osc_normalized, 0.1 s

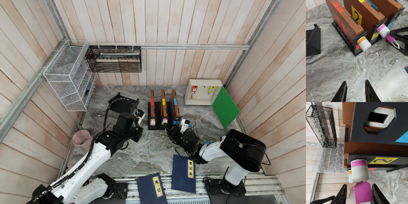R 302 -13 132, 78 60 -15, -5 -19 -98, 40. L 263 141 192, 59 -40 -70, -56 -83 0, 27. Camera -106 90 878, 62 -3 -78, -4 -100 1

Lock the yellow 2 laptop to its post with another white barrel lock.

[-0.039, -0.044, 0.005, -0.009, 0.004, -0.005, 0.15, 0.005, -0.055, -0.015, -0.020, 0.038, 0.056, 0.41]
